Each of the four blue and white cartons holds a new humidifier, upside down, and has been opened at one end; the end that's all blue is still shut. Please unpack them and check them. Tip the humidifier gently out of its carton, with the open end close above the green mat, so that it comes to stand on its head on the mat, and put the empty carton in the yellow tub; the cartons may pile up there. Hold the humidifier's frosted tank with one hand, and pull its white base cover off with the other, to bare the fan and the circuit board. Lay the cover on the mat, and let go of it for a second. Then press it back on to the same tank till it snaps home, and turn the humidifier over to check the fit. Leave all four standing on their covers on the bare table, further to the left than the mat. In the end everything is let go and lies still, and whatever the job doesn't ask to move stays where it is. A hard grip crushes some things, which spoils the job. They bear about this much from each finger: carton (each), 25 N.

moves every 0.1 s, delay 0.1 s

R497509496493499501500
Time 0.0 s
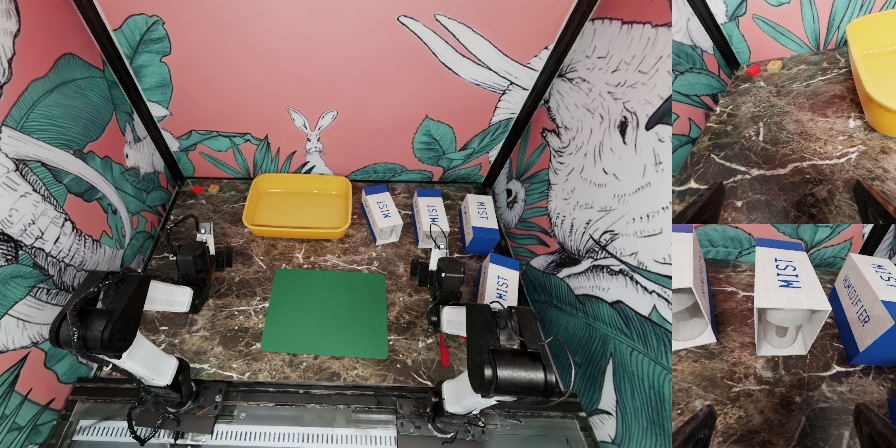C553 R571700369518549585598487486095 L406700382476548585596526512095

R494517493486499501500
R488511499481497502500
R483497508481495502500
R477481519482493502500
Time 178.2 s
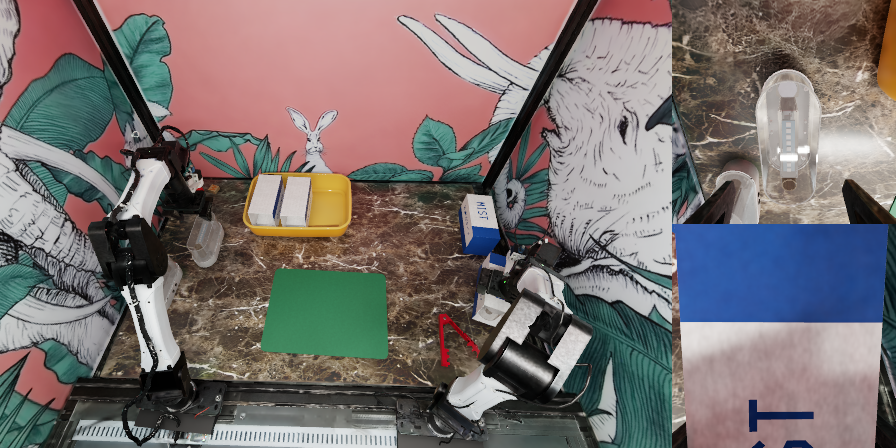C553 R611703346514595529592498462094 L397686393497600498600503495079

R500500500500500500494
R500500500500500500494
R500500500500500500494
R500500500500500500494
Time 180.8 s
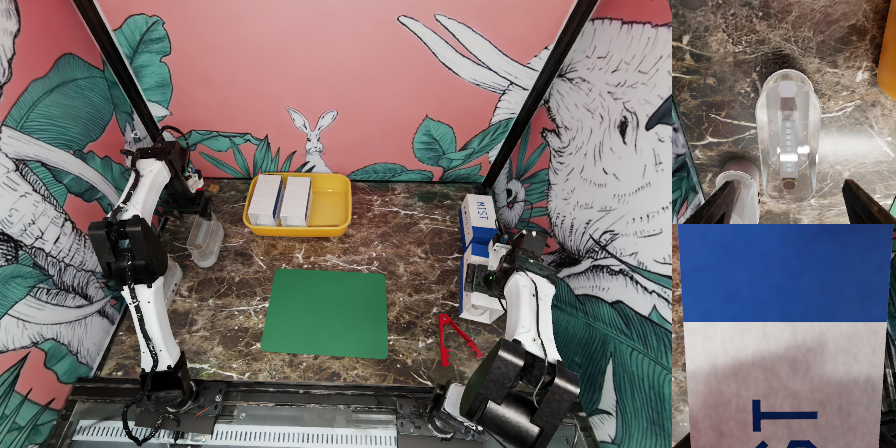C553 R592686342510594534597499475079 L397686393497600498600503495079

R475490501505501498500
R475490501505501498500
R473492502505501498500
R463491501506499498500
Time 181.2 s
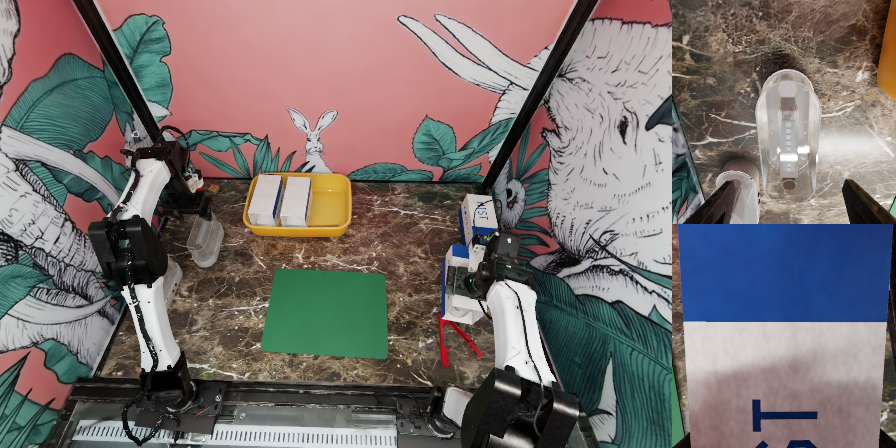C553 R580685341509593536598499479079 L397686393497600498600503495079

R474490502506500499500
R476490502506501499500
R474491503506501499500
R464491503506499499500
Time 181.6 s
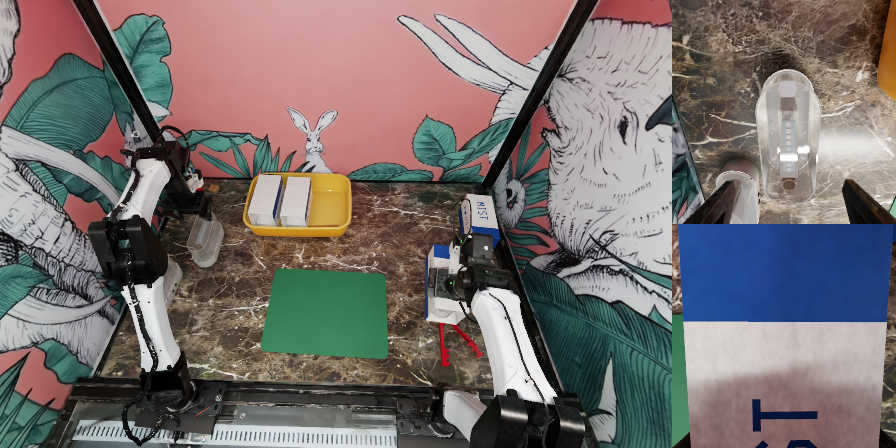C553 R569685340507592537599499484079 L397686393497600498600503495079

R473490503506500499500
R475490504507502499500
R473490504507502499500
R464490503507500499500
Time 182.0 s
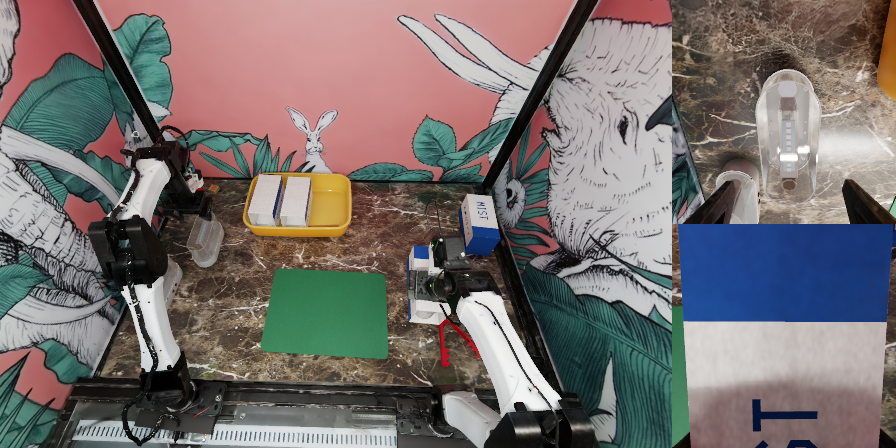C553 R557684339505592539600499490079 L397686393497600498600503495079

R474490505507501500500
R475489506508502501500
R472489507508501501500
R463488507508499500500
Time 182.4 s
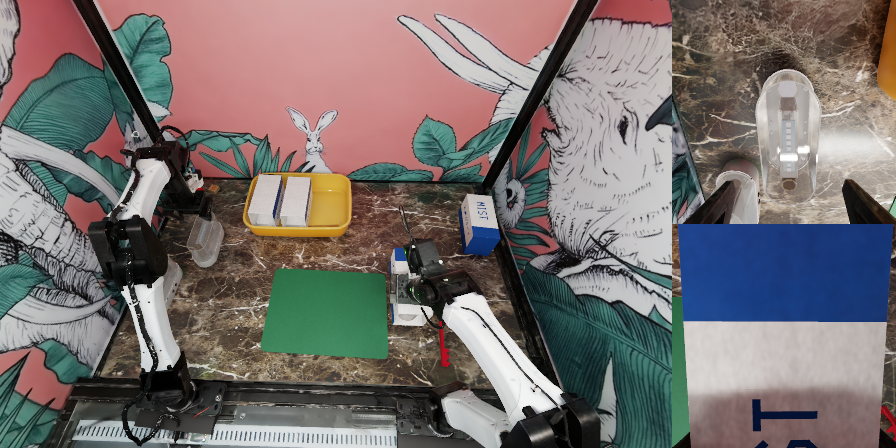C553 R544684337502591541600499496079 L397686393497600498600503495079

R471489509508500501500
R471487513508501501500
R467483516510502502500
R457482516511500503500
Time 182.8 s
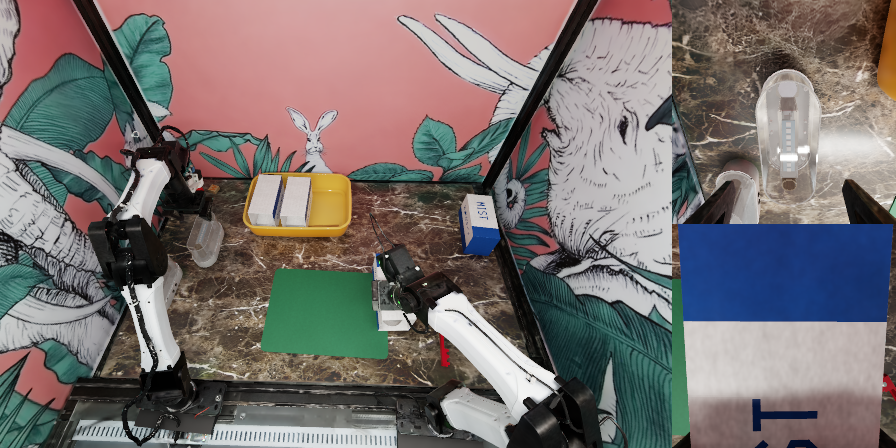C553 R535686335501592539600498502079 L397686393497600498600503495079

R465483516511501504500
R467484517510502504500
R464485517510502504500
R454486517510500504500
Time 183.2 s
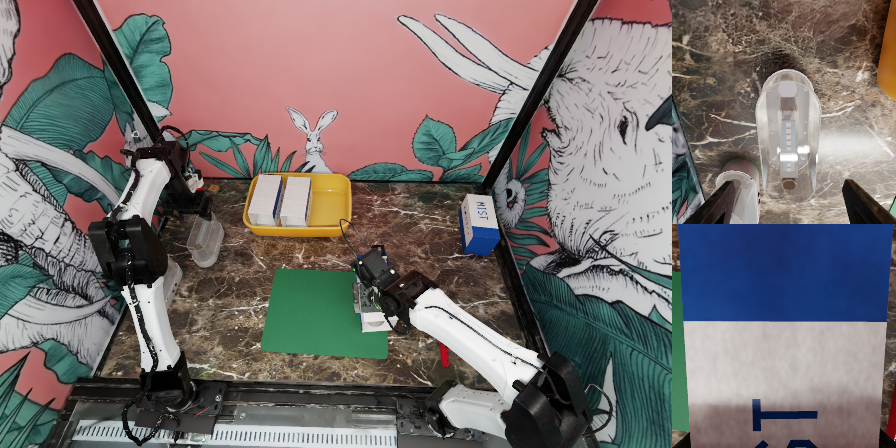C553 R524686335500591541600498506079 L397686393497600498600503495079

R462486516510500505500
R463487518511502505500
R461487519512502505500
R452488519512501505500
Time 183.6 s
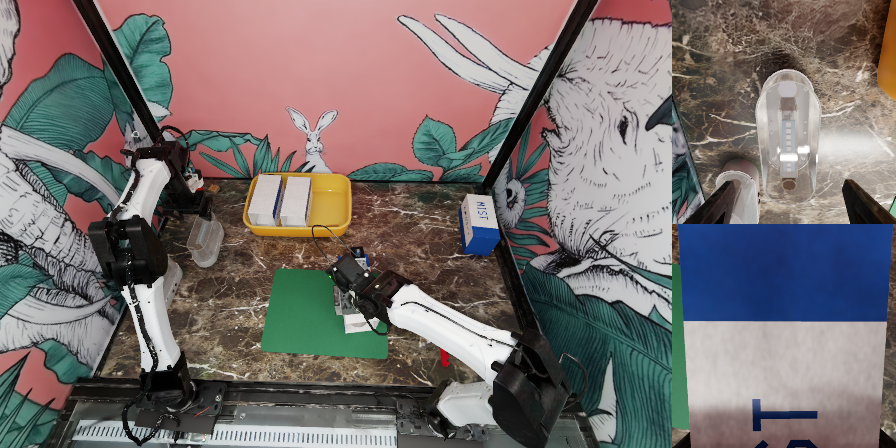C553 R513688335498591542599498510079 L397686393497600498600503495079

R461487519511502505500
R462486518515503506500
R460485516518503507500
R464485515517503507500
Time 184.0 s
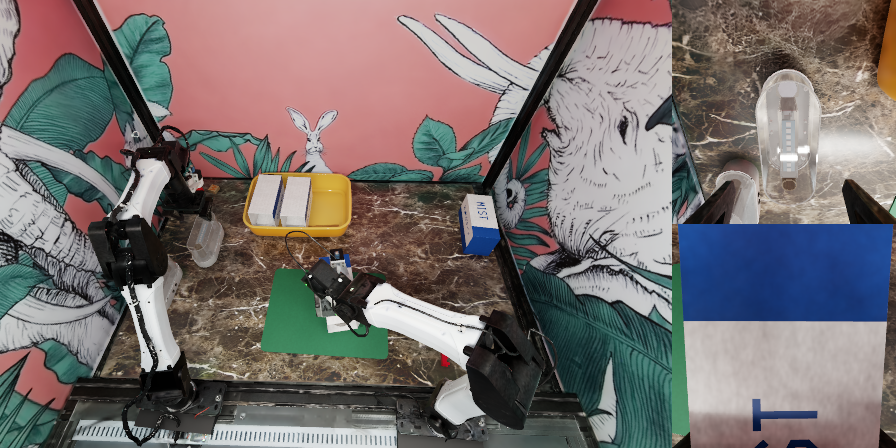C553 R501690335496589546599497513079 L397686393497600498600503495079

R472487508520503508500
R481486503525504508500
R490487494528504508500
R497484489529504509500
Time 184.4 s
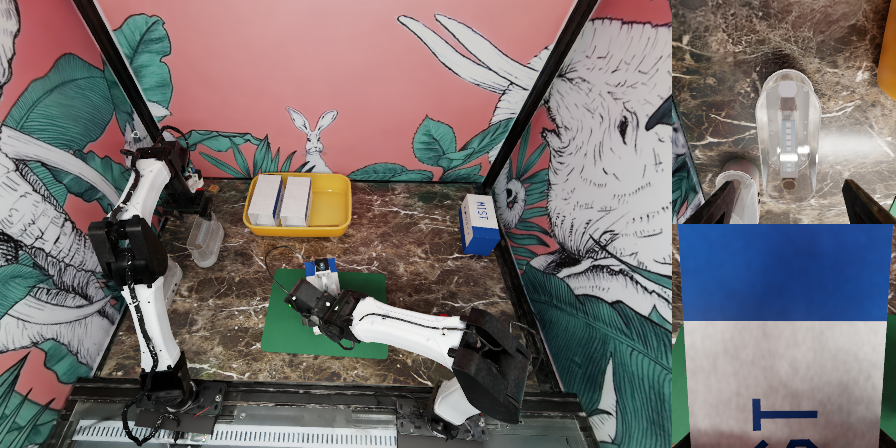C553 R494694330493582557598496518079 L397686393497600498600503495079

R500474494531506512500
R500467498533507514500
R500466497533508514500
R502467495532508514500
